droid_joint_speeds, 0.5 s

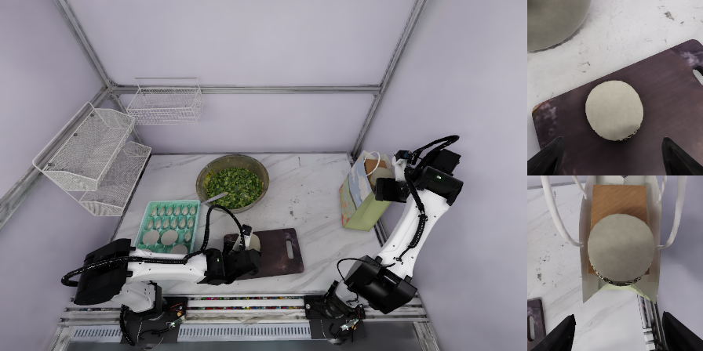R joints -41 80 99 -78 -18 -30, 273 -462 306, 58 -8 -81, -11 -99 2, 79. L joints -75 88 47 -21 -37 -46, 177 1 75, 66 -23 -72, -34 -94 -1, 84. Camera -131 -60 876, 64 -1 -77, -1 -100 0

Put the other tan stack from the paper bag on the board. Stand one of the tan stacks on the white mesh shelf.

[-0.03, 0.04, 0.02, 0.02, 0.00, -0.01, 0.13, 0.00, 0.00, 0.00, 0.01, -0.01, 0.00, 0.09]
